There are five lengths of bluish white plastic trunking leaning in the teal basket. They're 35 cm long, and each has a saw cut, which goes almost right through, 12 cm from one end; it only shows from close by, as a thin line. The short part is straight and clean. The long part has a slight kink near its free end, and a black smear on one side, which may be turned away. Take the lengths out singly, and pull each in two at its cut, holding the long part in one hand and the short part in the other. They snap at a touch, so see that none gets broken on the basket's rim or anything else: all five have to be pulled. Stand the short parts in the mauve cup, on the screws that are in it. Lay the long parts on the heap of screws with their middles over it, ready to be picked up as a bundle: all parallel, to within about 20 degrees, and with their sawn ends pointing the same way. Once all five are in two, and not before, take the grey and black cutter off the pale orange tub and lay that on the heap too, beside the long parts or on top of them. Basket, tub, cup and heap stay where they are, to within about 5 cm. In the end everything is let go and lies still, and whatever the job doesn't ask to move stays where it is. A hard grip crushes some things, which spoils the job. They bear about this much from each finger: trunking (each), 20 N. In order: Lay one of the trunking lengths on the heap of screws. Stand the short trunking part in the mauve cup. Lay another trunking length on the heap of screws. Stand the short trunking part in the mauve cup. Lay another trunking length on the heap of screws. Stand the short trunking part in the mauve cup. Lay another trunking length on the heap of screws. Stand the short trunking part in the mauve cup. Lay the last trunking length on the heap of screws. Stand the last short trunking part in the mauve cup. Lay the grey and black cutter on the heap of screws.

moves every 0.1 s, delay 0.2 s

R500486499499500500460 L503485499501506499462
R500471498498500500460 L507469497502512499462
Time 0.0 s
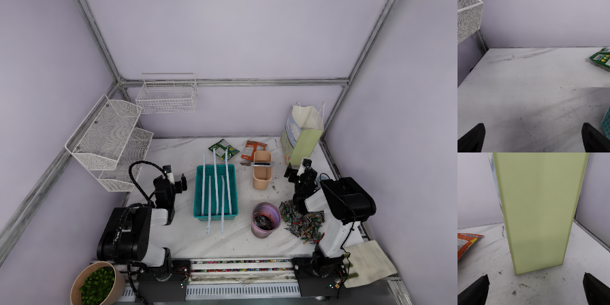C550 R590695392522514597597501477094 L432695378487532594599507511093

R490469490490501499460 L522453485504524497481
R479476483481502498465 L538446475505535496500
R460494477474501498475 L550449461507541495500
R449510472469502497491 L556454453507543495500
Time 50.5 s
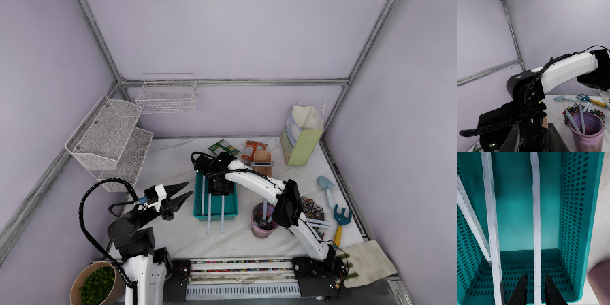C550 R493692349500599513600500501019 L472628322585483549552526419024

L499501503
L499501503
L499502502
L500501502
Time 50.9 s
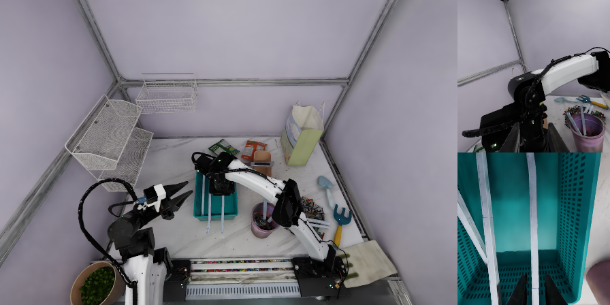C550 R494693349501599512600498500019 L472627322585482550553525419024

L500501502
hold
hold
hold
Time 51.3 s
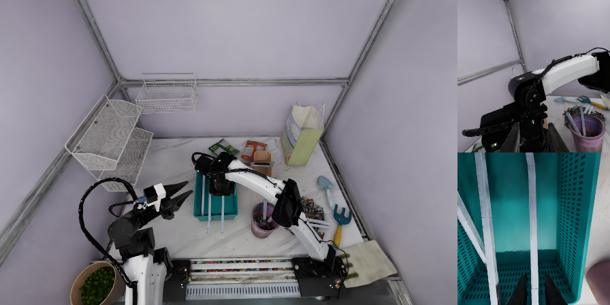C550 R494693349502599512600498500019 L472628322585482550553523419024

hold
hold
hold
hold
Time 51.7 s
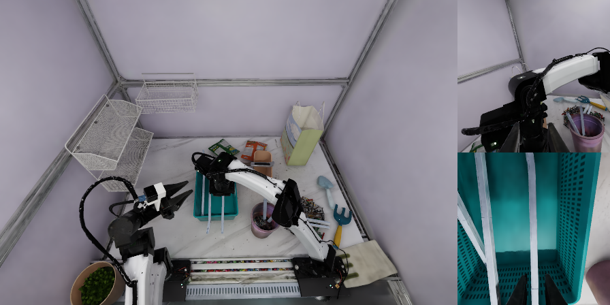C550 R494693349502599512600498500019 L471628323585482550553522418024

hold
hold
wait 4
R496504503502499501519
R493510506503499503519
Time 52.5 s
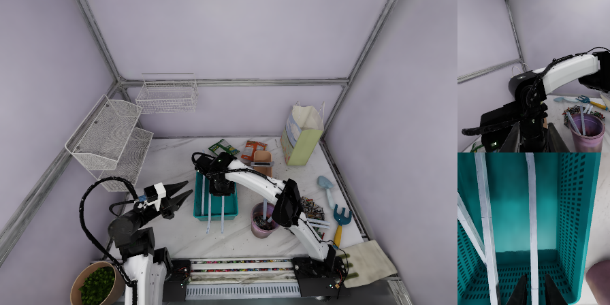C550 R494693349502599512600498500019 L471628323585482550553523418024

R493515506503499502510
R494514507503499503500
R494509507504499503500
R496508506503499503500
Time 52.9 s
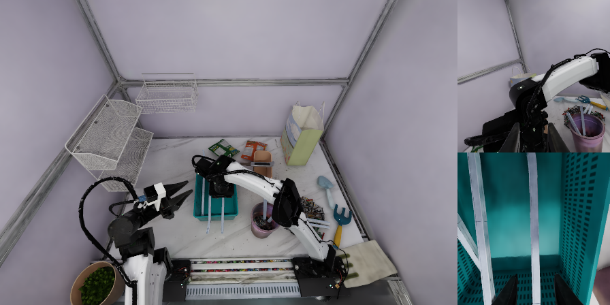C550 R493699349502599512600498500037 L472628323585482550553523418024

R497506506503499503500
R497505507503499503500
R497504507503500503500
R497503508503500503500
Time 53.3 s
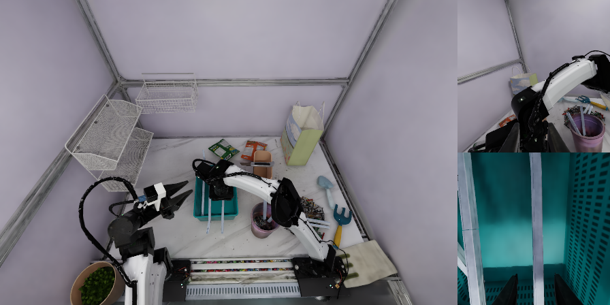C550 R493705350502599512600497501037 L472628323585482550553523418024

R500502506503500502500
R502501505502500501500
R502497504
R500493505
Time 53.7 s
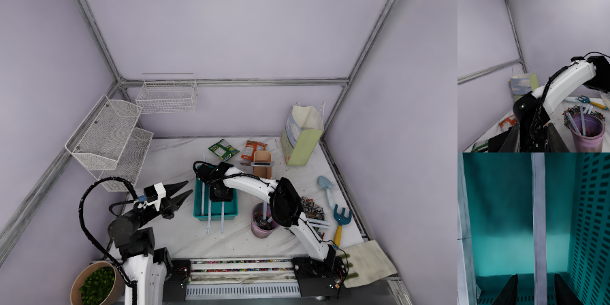C550 R493709350502599512600498501037 L472628323585482550553523418024

R500492505
R501492504
R501492504
R501491504
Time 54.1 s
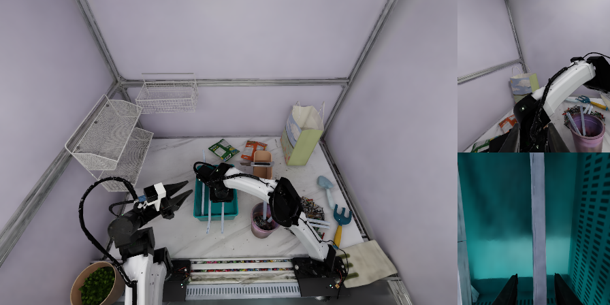C550 R493710350502599512600498501037 L472628323585482550553523418024

R501491504
R500492503
R500494502
R500498501
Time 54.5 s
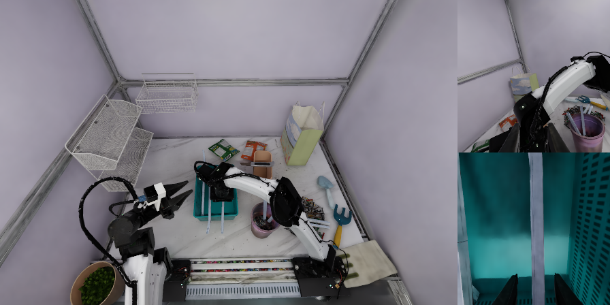C550 R493709351501599513600499501037 L472628323585482550553523418024

hold
hold
R500500500500500500471 L500500499500500500521
R499500500500500500471 L500500499500500500521
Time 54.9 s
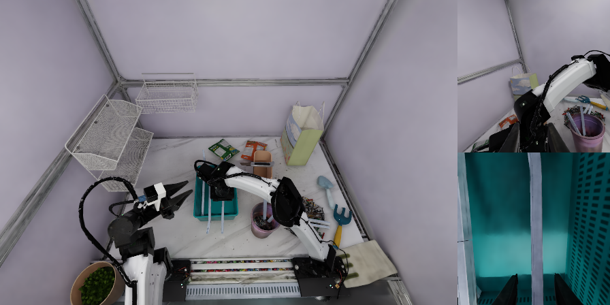C550 R493708351501599514600499501037 L472628323585482550553523418024

R500500500500500500485 L500500499500500500512
hold
hold
hold
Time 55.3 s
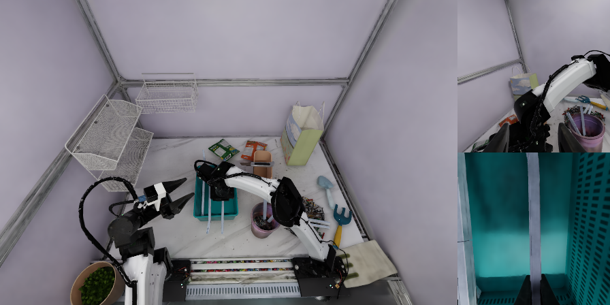C550 R493708351501599514600499501010 L472628323585482550553523418045

hold
R499499500
R501486499501500501500
R502474498501500502500
R510454492503500501500
R516439488505500500500
R523427486508504503500
R527423486511507507500
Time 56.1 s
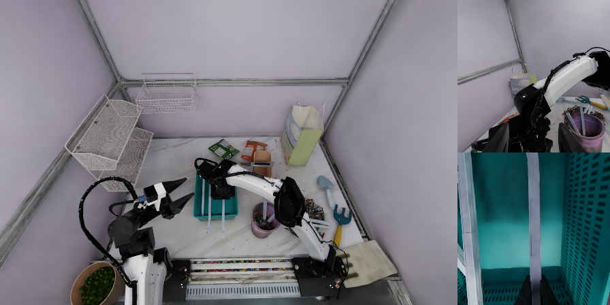C550 R495701350500599515600499501010 L472628323585482550553523418045

R524436496510516520500
R519452508508523530500
R522471518504528534500
R522479527501530535500
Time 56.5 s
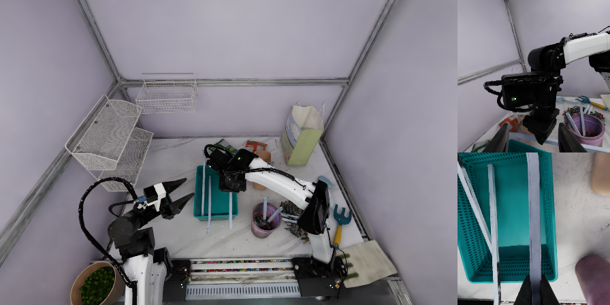C550 R504676347490596527599512494010 L472627322585482550553523419045

R526487525495531531500 L503504506500499500500
R528489522491531528500 L506507512
R532490519487533521500 L514508521502498500500
R536491515484534516500 L517508530504496500500
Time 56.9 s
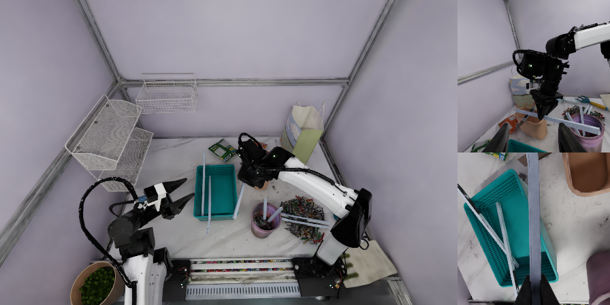C550 R518669354474590535585539463010 L472628322585482549552523418045

R530497504479537506500 L523507535505498500500
R526499495474539499500 L526507537506499499500
R512503493475534495500 L529506533506502499500
R507514492475529491500 L531503528508503498500
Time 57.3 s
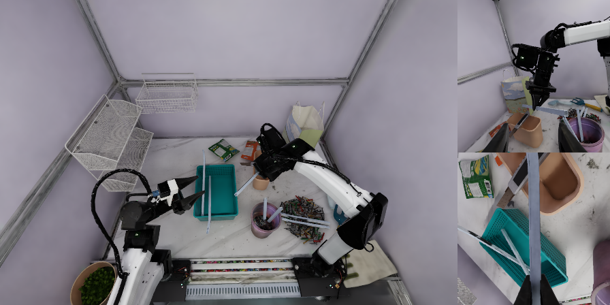C550 R531664360475591533559541431010 L481631327589481542546523414045

R500517497482519492500 L529504525508502498500
R494512504489511495500 L528504524508501498500
R494509503494506498500 L524503521508498499500
R494508501496503499500 L521502518507497499500
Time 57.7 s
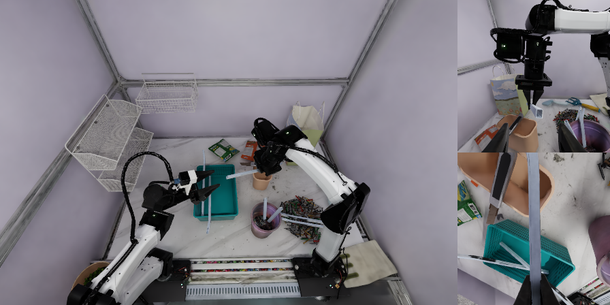C550 R532663361486597521540525412010 L492638337592483536539520410045

R496510499496502498500 L517498512508497499500
R495510500496501498500 L515499511507498499500
R495509501497501499500 L512501509505498499500
R494510501497500499500 L511502507504499500500
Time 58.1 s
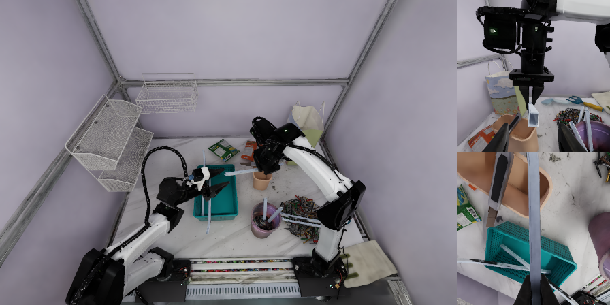C550 R532663361487597520538523410010 L500643342592484535538519409045

R495509500 L506498504504499500500
R496506500 L503496503504499500500
R497503500 L502494503504499499500
L502494503504499499500
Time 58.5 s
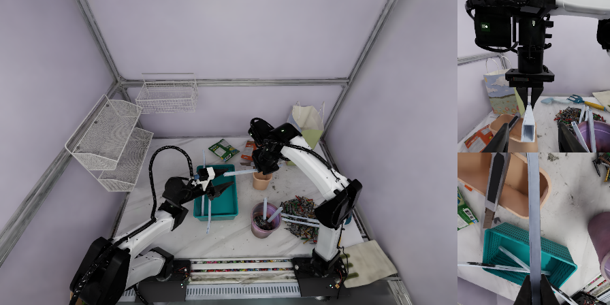C550 R531665362488598518537521410010 L503645344592485535538519409045

L502495502504499499500
L501495502504499500500
L501496501503500500500
L501497501
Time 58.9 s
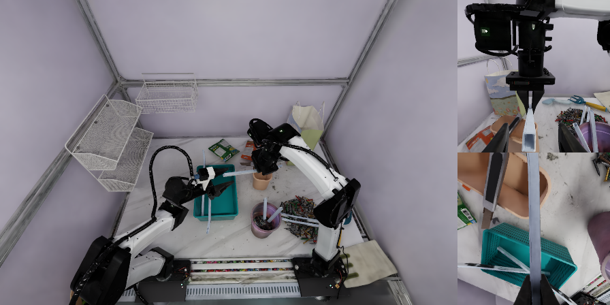C550 R531666362489598517538520410010 L503645344592484535538520410045

hold
hold
hold
hold
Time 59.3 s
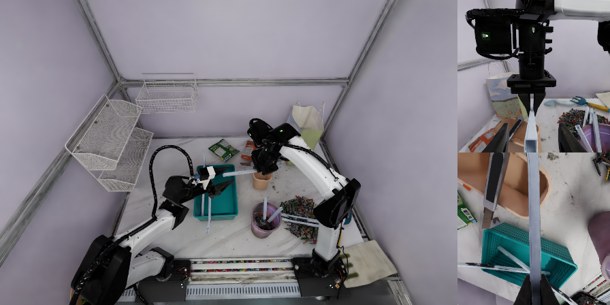C550 R531666362488598517537520410010 L503644344592483535538522410045

L500501500500500500463
L500501500500500500463
L500501500500500500481
hold
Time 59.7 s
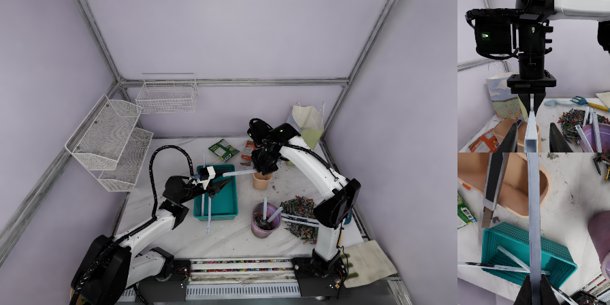C550 R531666361488598517538520410010 L503644344592483535539522411019

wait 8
R502501501 L497500498
R503502503 L495499496
R508505506 L489496492498501501500
R512508508 L484493487
R519508512503492498500 L487495484494502503500
R527505514506484497500 L493499484490501505500
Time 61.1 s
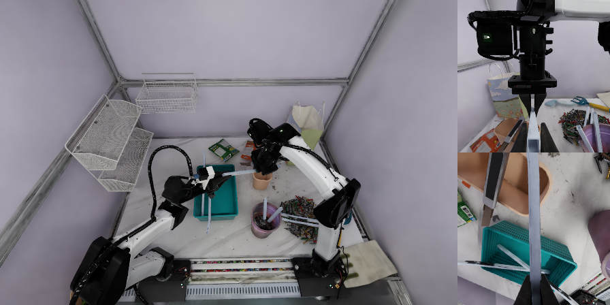C550 R530666362487598517538521410010 L502642344592483536539523411010

R532501511511469497500 L515522489476498514500
R535497507516457497500 L532539493465495523500
R540497496518452497500 L548541489461494530500
R540499490519451498500 L551543488462493535500
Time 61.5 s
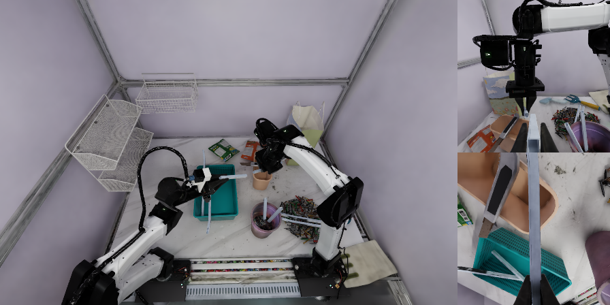C550 R538671366487598517553522418010 L503640338594490534535518408009

R540505482518452497500 L549543485466495540500
R539508478517452497500 L544541481470497543500
R538511475516453496500 L527537480475501544500
R538511474516452497500 L512532478479504544500
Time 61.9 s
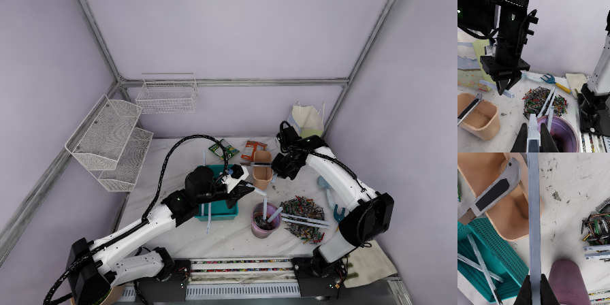C550 R553673361480595523582529450010 L525645330593527526528498404009

R538512472516452497500 L497526484484505538500
R538513471516451497500 L489520489489506533500
R536514470516450497500 L491511495494505522500
R534514469516449497500 L498501500497503513500
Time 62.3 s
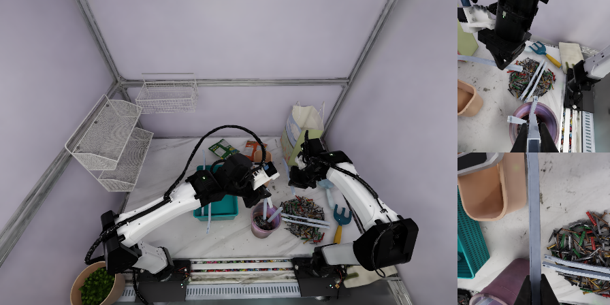C550 R568678352474594524595529490010 L535648326578561514525490404010

R532515467515451498500 L498501499499502507500
R529515466514452498500 L496502498499501505500
R527516467514453498500 L494504497499500504500
R525517469514453498500 L495502497499500503500
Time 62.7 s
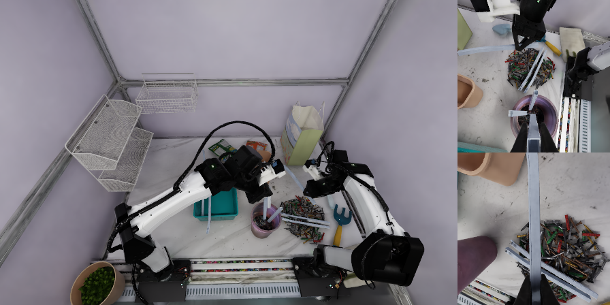C550 R583683344468592523592524531010 L536648327571569509523490403010

R524521471514452497500 L496501498
R523526474514452497500 L496500499
R517535481513456497500 L497500499
R512540488512460497500
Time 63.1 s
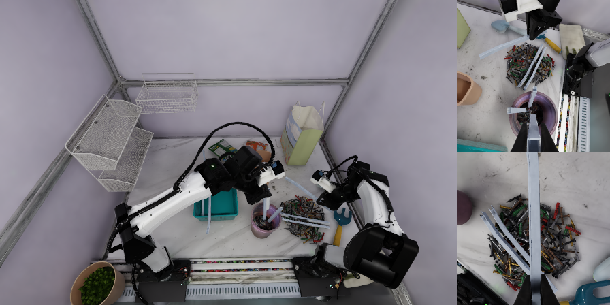C550 R595689337465591521574513566010 L535648326570571509523489403010

R504541495512466498500
R502541499511472498500
R499536498508477499500
R497531497506481500500
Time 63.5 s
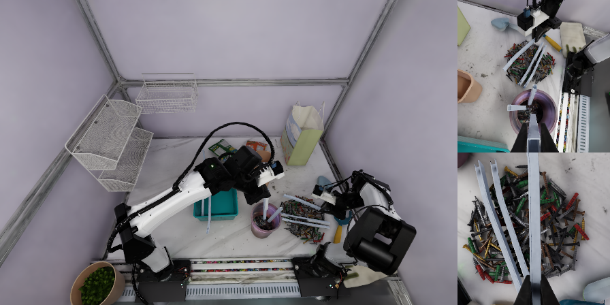C550 R600702334461591515545504589010 L535649326569572509523489403009

R494523493502487502500
R491518489499492503500
R491511488498496504500
R492506488497498504500
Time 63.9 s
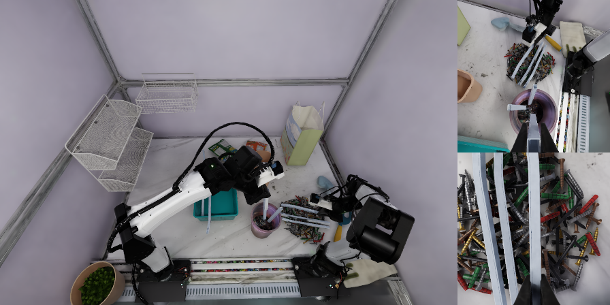C550 R601711334460591513529499596010 L535649326569572509523489403010

R492504489497499504500
R492503489497499504500
R492502489497499503500
R492502489497500504500
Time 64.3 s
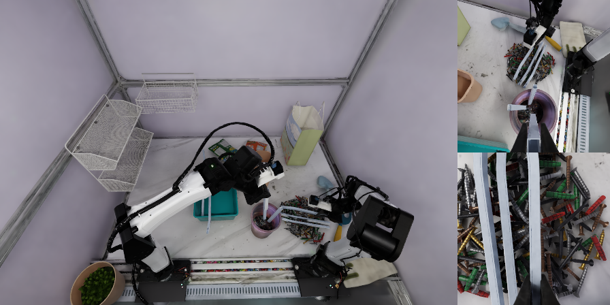C550 R601712334459590513526498596010 L535649326569572509523489403010

R492502490497500503500
R494500493498500503500
R496499496
R497498498
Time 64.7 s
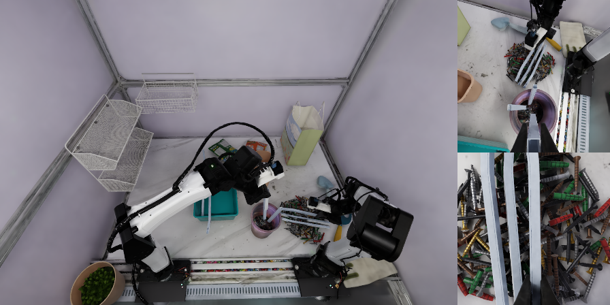C550 R599713332458590511525500597010 L535649326569572509523489403010

R498498499
R499498500
hold
R500499501
